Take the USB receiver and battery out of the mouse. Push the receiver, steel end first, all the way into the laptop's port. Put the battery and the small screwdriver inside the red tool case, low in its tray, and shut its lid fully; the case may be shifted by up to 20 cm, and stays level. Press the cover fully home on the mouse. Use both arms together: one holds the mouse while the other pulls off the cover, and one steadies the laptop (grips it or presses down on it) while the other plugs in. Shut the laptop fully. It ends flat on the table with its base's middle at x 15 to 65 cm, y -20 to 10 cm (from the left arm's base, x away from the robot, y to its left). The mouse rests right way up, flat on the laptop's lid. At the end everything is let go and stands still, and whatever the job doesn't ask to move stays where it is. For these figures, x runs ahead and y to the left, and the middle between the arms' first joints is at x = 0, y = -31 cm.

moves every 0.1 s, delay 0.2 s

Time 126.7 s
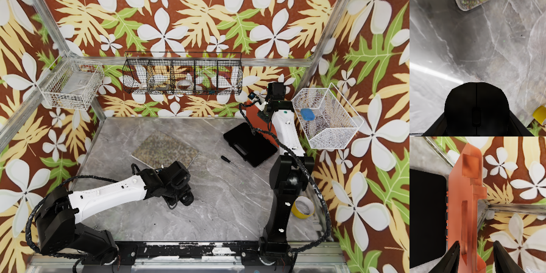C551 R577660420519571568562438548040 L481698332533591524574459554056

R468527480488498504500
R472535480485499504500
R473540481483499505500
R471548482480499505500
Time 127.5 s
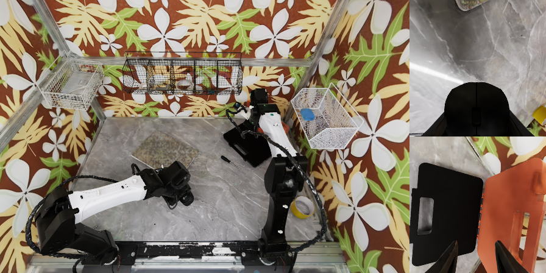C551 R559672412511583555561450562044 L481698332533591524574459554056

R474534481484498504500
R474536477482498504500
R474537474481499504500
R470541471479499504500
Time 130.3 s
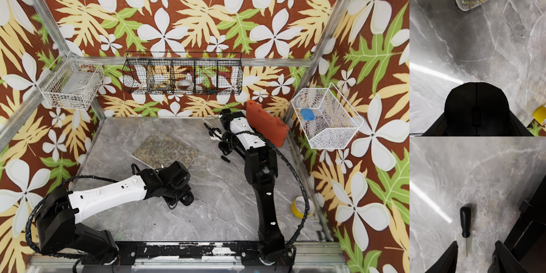C551 R531706393501600504559496581044 L481698332533591524574459554056

R501504495
R501502498
hold
hold
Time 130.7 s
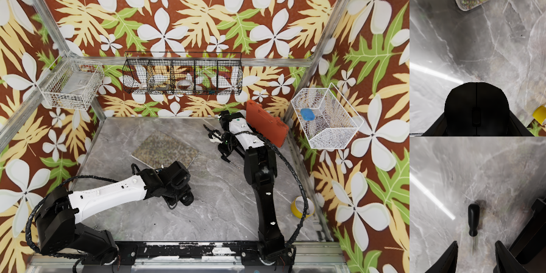C551 R531708390501600499559500581044 L481698332533591524574459554056

hold
R501499502
R501499502
R501499502
hold
hold
R500498501
R500498501
R500498501
R499498501
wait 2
R500507499500502500500
R499515497500503500500
R499515497
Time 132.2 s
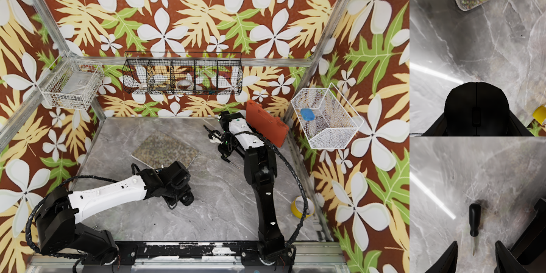C551 R531708389502600499559500581044 L481698332533591524574459554056

R499512500502503500500
R497508504503502501500
R498504503503502501500
R498503504503501501500
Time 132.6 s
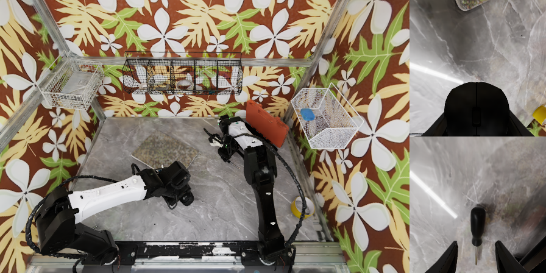C551 R532714388502600496560502580044 L481698332533591524574459554056

R498503503503501500500
R498504503
R498504502
R498505502
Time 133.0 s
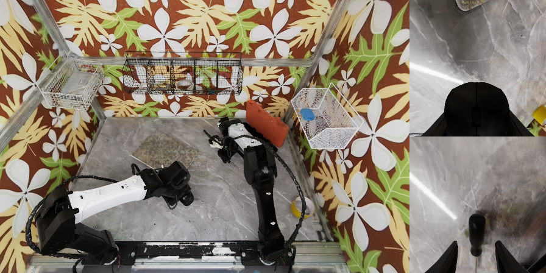C551 R532717388502600497560501580044 L481698332533591524574459554056

R498506502
R498505501
R498502502
R498501501
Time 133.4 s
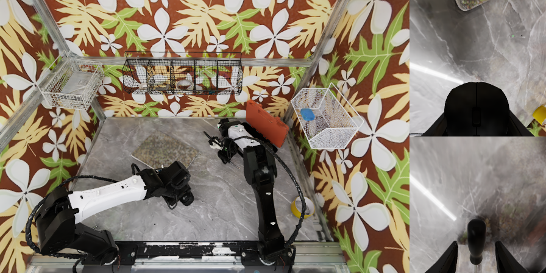C551 R532719388502600498560500580044 L481698332533591524574459554056

R498500500
hold
hold
R499500499500501500492
R500500499500500500492
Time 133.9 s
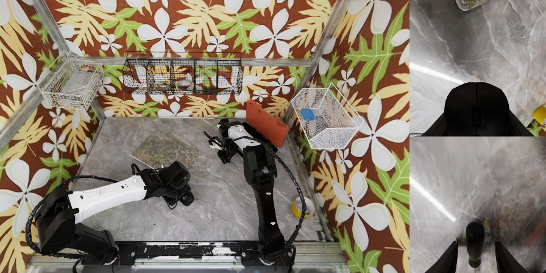C551 R531720388502600499561500580044 L481698332533591524574459554056

R500500500500500500484
R500499500500500500484
R500499500500500500484
R500499500500500500485
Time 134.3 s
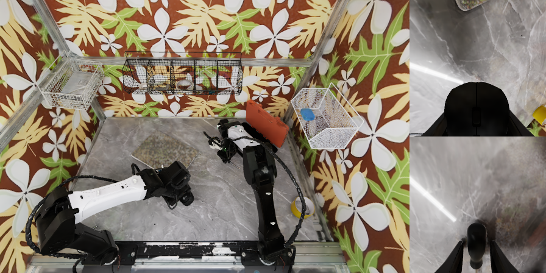C551 R531720388502600499561500579028 L481698332533591524574459554056

R500499500500500500488
R500499500500500500489
R500499500500500500493
R500499500500500500493
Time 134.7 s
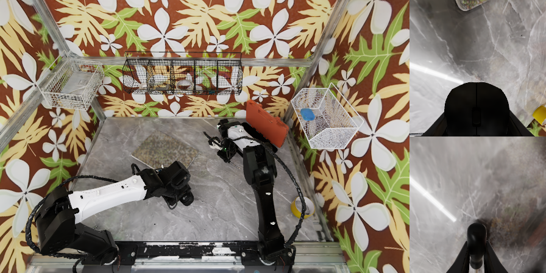C551 R531720388502600499561500579017 L481698332533591524574459554056

R500499500500500500493
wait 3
R500495501 L506495506502500493490
R500490501 L512490511503499485490
R505478505504502500490 L517486515505498478490
